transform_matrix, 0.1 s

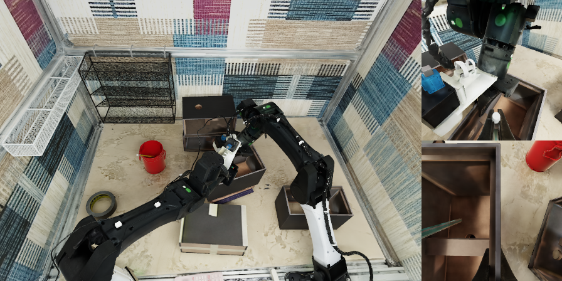R 405 -31 162, -9 56 -82, 95 30 10, 9. L 336 -30 249, 75 -58 -32, -64 -76 -10, 4. Camera -118 92 888, 64 -7 -77, -7 -100 3
right matrix: -0.303 0.949 -0.091 0.405 0.771 0.300 0.562 -0.031 0.561 0.100 -0.822 0.162; gripper: 0.009
left matrix: 0.183 -0.637 0.749 0.336 -0.282 -0.764 -0.580 -0.030 0.942 -0.105 -0.319 0.249; gripper: 0.004

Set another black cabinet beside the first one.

right matrix: -0.306 0.948 -0.088 0.405 0.770 0.301 0.563 -0.031 0.560 0.105 -0.822 0.164; gripper: 0.000
left matrix: 0.190 -0.633 0.750 0.342 -0.273 -0.768 -0.579 -0.031 0.943 -0.094 -0.319 0.234; gripper: 0.000
